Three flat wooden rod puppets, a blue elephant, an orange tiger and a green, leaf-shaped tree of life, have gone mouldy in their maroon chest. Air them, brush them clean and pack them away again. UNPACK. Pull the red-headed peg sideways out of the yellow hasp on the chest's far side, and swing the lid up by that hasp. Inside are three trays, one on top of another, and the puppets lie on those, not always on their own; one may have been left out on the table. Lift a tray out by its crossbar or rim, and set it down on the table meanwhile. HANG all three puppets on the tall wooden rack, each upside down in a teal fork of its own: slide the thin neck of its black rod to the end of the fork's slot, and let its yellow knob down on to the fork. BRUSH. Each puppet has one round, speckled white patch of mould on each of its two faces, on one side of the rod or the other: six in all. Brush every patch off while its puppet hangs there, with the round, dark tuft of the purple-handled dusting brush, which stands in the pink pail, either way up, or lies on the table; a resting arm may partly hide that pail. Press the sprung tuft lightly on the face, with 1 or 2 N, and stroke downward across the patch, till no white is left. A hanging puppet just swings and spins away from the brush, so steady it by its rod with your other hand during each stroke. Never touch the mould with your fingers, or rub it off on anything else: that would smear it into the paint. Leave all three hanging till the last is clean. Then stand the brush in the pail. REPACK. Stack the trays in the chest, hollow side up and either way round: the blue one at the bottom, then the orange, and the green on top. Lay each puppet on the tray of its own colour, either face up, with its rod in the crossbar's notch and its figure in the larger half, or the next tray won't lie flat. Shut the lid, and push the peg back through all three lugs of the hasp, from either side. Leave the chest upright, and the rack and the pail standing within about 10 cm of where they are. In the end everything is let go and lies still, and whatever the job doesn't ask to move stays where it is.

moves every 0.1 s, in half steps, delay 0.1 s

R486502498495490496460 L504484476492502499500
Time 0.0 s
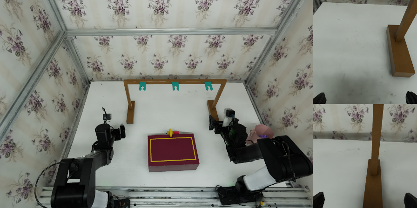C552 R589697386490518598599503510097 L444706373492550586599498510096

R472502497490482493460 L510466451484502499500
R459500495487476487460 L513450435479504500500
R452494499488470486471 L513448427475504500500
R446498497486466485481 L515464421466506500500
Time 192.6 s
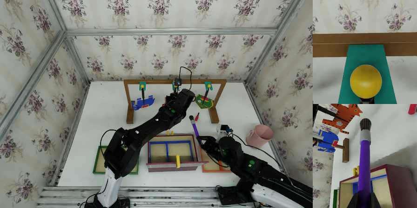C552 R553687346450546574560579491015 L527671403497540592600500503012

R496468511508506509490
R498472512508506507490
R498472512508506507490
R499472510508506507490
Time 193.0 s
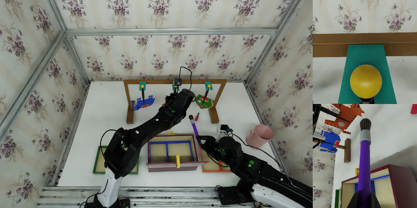C552 R553686347450545574559580491015 L527671403497540592600500503012

R497476510506504506490
R498484506505502504490
R499492504
hold
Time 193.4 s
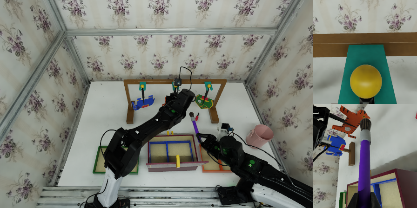C552 R553683348450541576557582493015 L527671403497540592600500503012

hold
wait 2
R475504517499492502490
R453504535498484506490
R449504534500480506490
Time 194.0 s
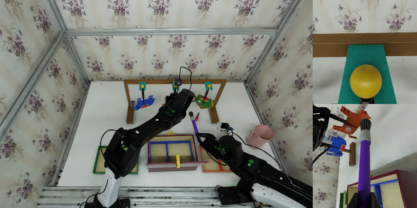C552 R551684349450542576557582493015 L527671403497540592600500503012

R439492539503476511490
R431480539507472517490
R436474536507474517490
R441476533508474515490
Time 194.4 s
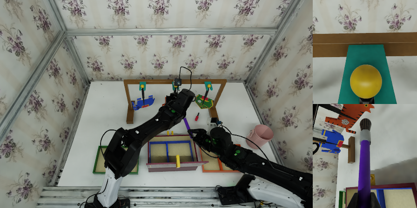C552 R543688356444544570557582493015 L527671403497540592600500503012

R449474528508476513490
R453478529508478513490
R462482521507482511490
R473486519506486508490
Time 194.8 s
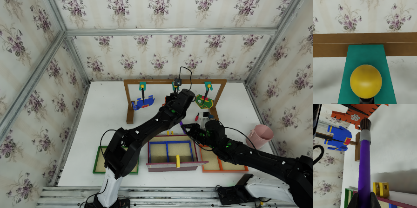C552 R536687362436541565553585499015 L527671403497540592600500503012

R482486517504490506490
R488486519505492504490
R492492512504494501490
R494496511
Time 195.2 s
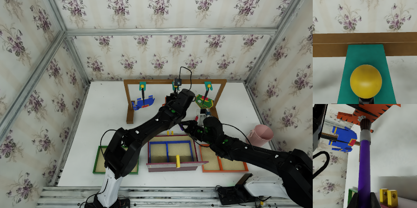C552 R533685365433538563550586501015 L527671403497540592600500503012

R494496513
R494496517
R496496518
R500494515
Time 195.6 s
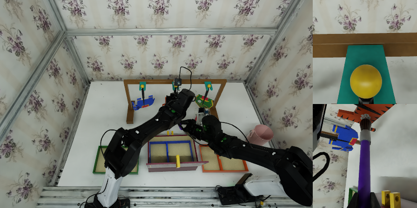C552 R531686366431539562550586502015 L527671403497539592600500503012

R505492512
R505492510
R505492510
R505494510
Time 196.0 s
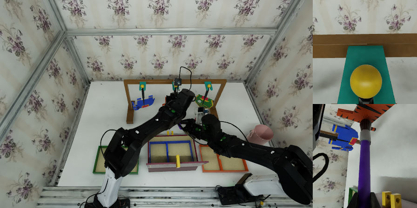C552 R531686366431539561550586502015 L527671403497539592600500503012

R503494509
R503494509
R503492509
R502492507
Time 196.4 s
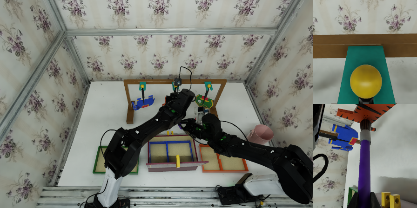C552 R531686367430539560551586503015 L527671403497539592600500503012

R502492507
R503494505
R503494505
R503494505
R503494505
R503494505
R503494505
R503494505
R501496504
R501494504
R501494504
R501496504
R501496504
R501496503
R501496503
R501496503
R505492504
R508488502
R508492502500502500490
R508498501498502499490
R508504501
R509512499497502497490
R511518499495502496490
R511524497495502496490
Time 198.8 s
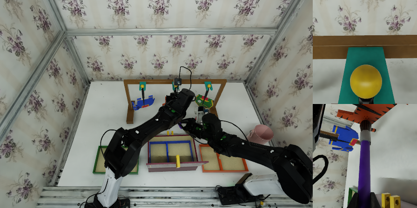C552 R531686367430538561550586503015 L527671403498539592600500503012

R512532495494502494490
R512540495492502493490
R521540475492502493490
R531538457492504493490
R548522442494510492490
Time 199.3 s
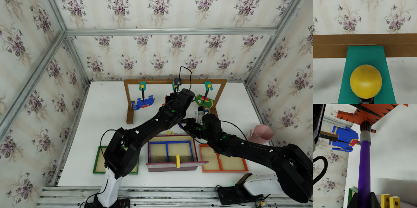C552 R531686367430538561550587504015 L527671403498540592600500503012

R559506435496516492490
R562514425491516489490
R558540424484516484490
R548578423473508479490
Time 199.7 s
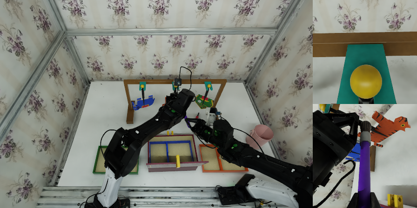C552 R541674363438525575546588508015 L527671403498540592600500503012

R537600426466502474490
R530608434464498474490
R520608437464494474490
R515608440464492476490
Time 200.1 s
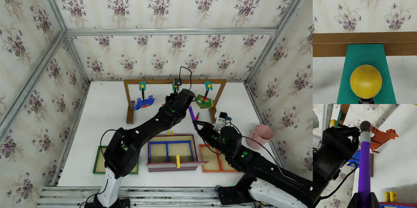C552 R548671359447524581547588505014 L527671403498540592600500503012

R510606442464490476490
R508604444466488476490
R506602443468488477490
R506602443468488477490
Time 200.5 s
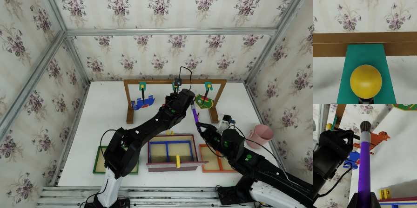C552 R551672356451527583549587501015 L527671403498540592600500503012

R503600446467486479490
R499600451467484479490
R493600456469482479490
R491600457469482479490
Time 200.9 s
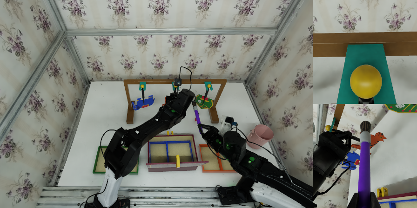C552 R553672355453528584549587499015 L527671403498540592600500503012

R489596456471482480490
R489596456471482480490
R491586462472482483490
R495562471477486486490
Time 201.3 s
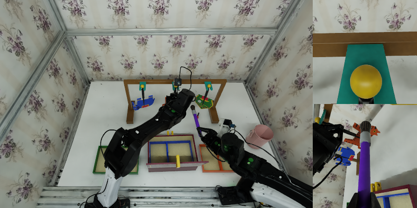C552 R553678352452534581553585496015 L527671403498540592600500503012

R497540478484490491490
R499526485490494493490
R501516492495496496490
R501508496
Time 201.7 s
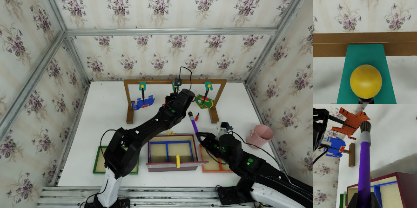C552 R552684349450542576556582492015 L527671403497540592600500503012

hold
hold
R501496504
R501496503
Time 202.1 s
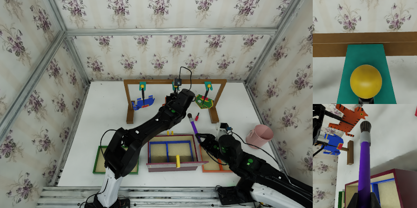C552 R552685349449543575557582492015 L527671403497540592600500503012

R501496503
R501496503
R501498503
hold
hold
R501496503
R499496502
R499496502
R499496502
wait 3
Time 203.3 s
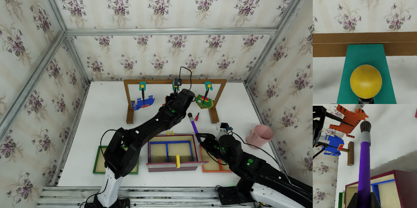C552 R552684349450542575557582492015 L527671403497540592600500503012

hold
R475498519501492503490
R450498537503486505490
R447496535502484507490
R437482540505480512490
R427456544510476520490
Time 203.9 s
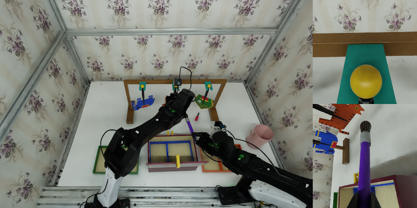C552 R548690353448547572560580491015 L527671403497540592600500503012

R431442543514478523490
R435448540512480521490
R442452536511482518490
R445456535510482516490
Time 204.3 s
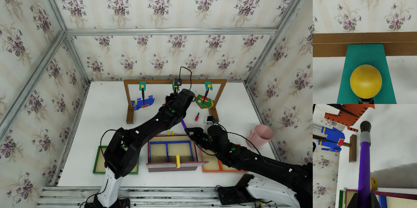C552 R541689358441543569556583496015 L527671403497540592600500503012

R455462530508486513490
R467464525507488511490
R473466525507492511490
R479470525506494508490
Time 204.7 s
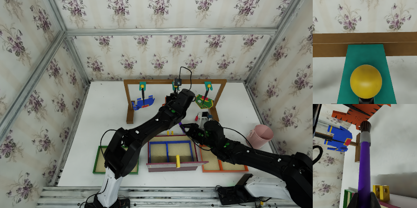C552 R535687363436539566553585501015 L527671403497540592600500503012

R483474520504494508490
R486474518504496506490
R485476520503496505490
R482478524503496505490
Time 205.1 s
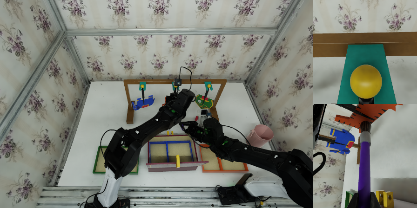C552 R534686365435538566552585502015 L527671403497540592600500503012

R484478522503496505490
R488478517503496505490
R491476516504498506490 L504502499
R493476515504498506490 L504502499
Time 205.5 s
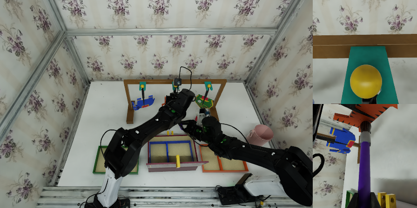C552 R532687366434539564552586502015 L526671403496539592600501504012

R493476515504500506490 L504502499
R493476515505500504490 L504502499
R494476513505500504490 L504502499
R494478511505500504490 L504502499
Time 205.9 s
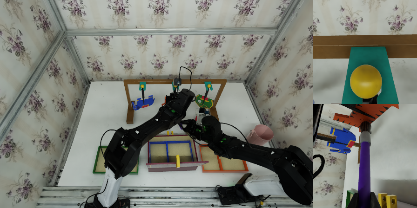C552 R532686367433538564551586502015 L526670403496539592600501504012

R499482510505502504490 L504504499
R499484508505502504490 L504504499
R500482506505502504490 L503504499
R500484506505502504490 L503504499
R500484506505502504490 L503504499
R500486506 L503504499
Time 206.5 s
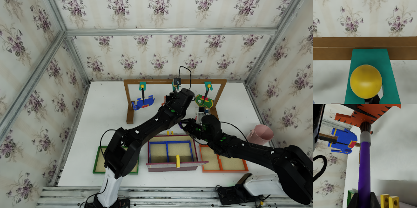C552 R531686367433538564551586502015 L526670403496539592600500504012

R501488504 L503504499
R501490504 L503504499
R501492503 L501504498
R501492503 L501504498
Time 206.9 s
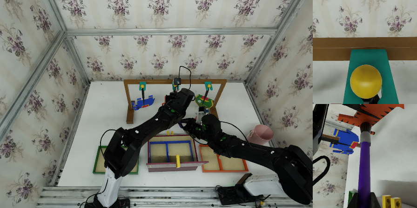C552 R531685368433537564550586503014 L526670404497539592600500503012

R501494503 L501506498
R501494503 L499506497
R501494503 L499506497
R501496503 L499506497
R501496503 L501506498
L501506498
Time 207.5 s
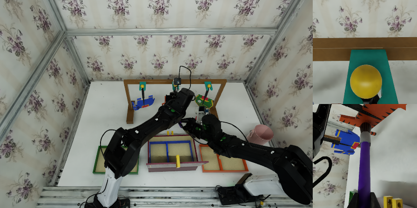C552 R531684368432536564550587504014 L526670403497539592600500503012

L501504498
L501506498
R502496501 L501504498
R502492501499502497490 L501504498
R503498499 L501504498
R503504499 L501506498
R504510499497502497490 L501506498
R505518497 L501506498
R505524497496502494490 L501506498
R506530496494502494490 L501504498
R506538496494500494490 L501504498
R508544494492500493490 L501504498
R517544474492502491490 L501504498
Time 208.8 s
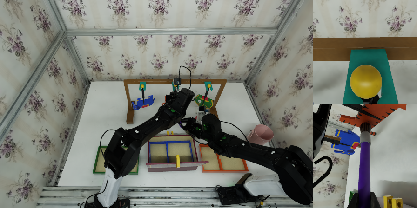C552 R531684368432537564550587503014 L526670403497539592600500503012

R527542456492504491490
R544526441494510492490
R558510437497514491490
R563526430490514486490 L496498505
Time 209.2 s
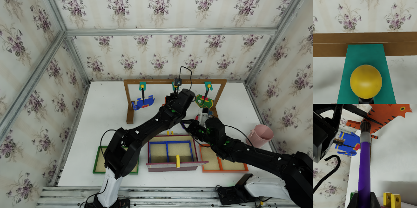C552 R535680365435530569548588507015 L527671403497540591600500503012

R561566429478514478490 L496498505
R551588434471510474490 L496498505
R532590447470502476490 L496498505
R525606449466498474490 L496498505
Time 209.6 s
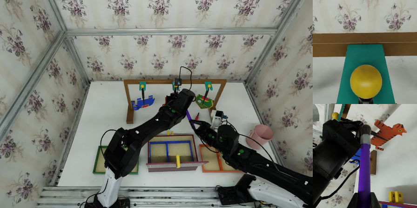C552 R544671359443523579546588507014 L527671403498540592600500503012

R520612450465496472490 L496498505
R518616445465494472490 L496498505
R517618447463494471490 L497498503
R516622451463494471490
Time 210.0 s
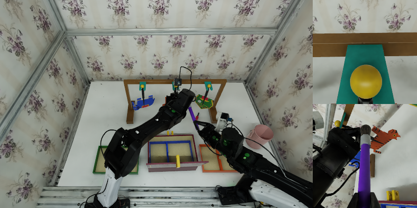C552 R548669357447522582546588506014 L527671403498540592600500503012

R513622452463492471490
R513620454463492471490
R511620453463492471490
R508618454463490471490
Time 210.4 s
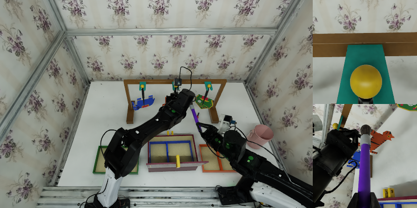C552 R551670355450524583547588503014 L527671403497540592600500503012

R503618459465490472490
R500618462465488472490
R497616463465486472490
R497614463466486474490
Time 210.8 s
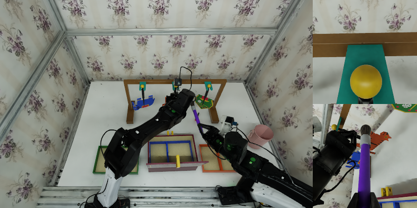C552 R552670354451525584548588502014 L527671403497540592600500503012

R497612465466486474490
R496600467469486478490
R498572472476490482490
R502550482483494486490
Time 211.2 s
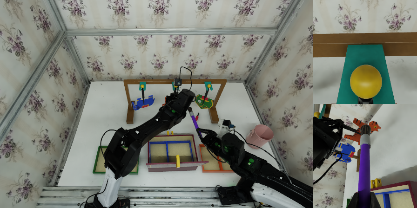C552 R552678351450534579552585497014 L527671403497540592600500503012

R504536489487498489490
R506526494492500491490
R505514497496500494490
R504504499
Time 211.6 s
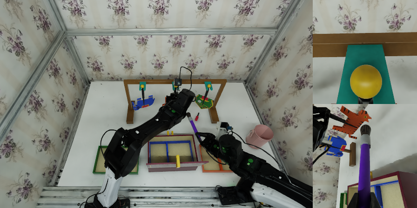C552 R552683349450541576557582493014 L527671403497540592600500503012

hold
R501496503
R501494503
R501494503
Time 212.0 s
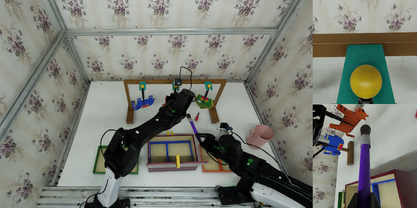C552 R552684349450543575558581492014 L527671403497540592600500503012

R501494503
R499496502
hold
R499496502
R499496502
R499496502
R499496502
R499496502
R499496502
R522488509504492489490 L500500500502500501535
R547480517506482475490 L500500500502500501535
R563476520507474465490 L499498502500500500525
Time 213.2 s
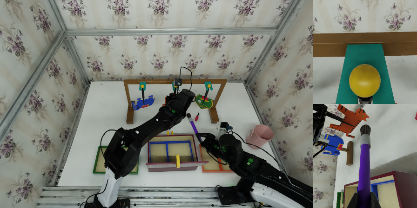C552 R554684350451543575560580493015 L527671403497540592600501502033

R557468512509462459490 L499492502
R546474500508454454490 L499492502
R542482493507450454490 L501492503
R539490490505448453490 L500480475
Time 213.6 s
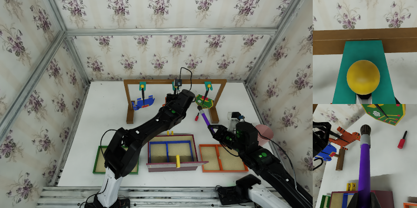C552 R568677357455546576574567503015 L527672402498540592600501502046

R538490487506448456490 L501468446
R520492483504456468490 L496468446
R520488483505456470490 L509458440508506496500
R528482486508456469490 L520450445513514494500
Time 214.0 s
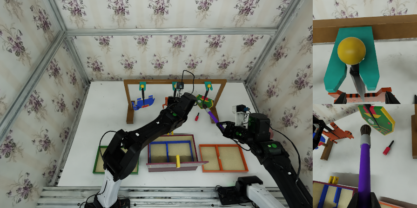C552 R577675359454554571585550518015 L529672397500541591600503499046

R542472493513456466490 L536462461516526490500
R543470491515454467490 L550464481518536489500
R536470486517448468490 L564468491521544488500
R532472485516446469490 L571468494523550486500
